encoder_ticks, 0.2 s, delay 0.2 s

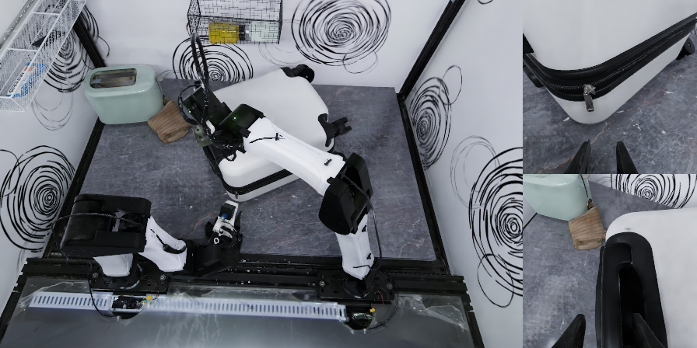R joints 56 114 111 -45 19 23, 345 104 252, 63 34 -70, 44 -90 -4, 43. L joints -86 99 20 44 -63 -31, 171 30 80, 92 -30 -26, -31 -95 -2, 24. Camera -176 -43 894, 51 0 -86, 3 -100 2
2684,3350,3314,1540,2264,2312,43,1070,3171,2273,2546,1326,1693,24

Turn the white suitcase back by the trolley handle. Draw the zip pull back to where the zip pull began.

2686,3350,3305,1517,2290,2316,44,1089,3175,2276,2556,1301,1700,23
